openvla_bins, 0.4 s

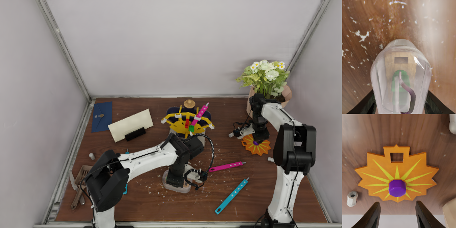R 433 116 981, 27 61 75, -4 -77 64, 52. L 28 271 832, 2 64 76, -24 74 -62, 64. Camera 885, -2 -65 -76

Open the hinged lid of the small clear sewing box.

128 128 128 128 128 128 145 130 120 124 180 134 114 171
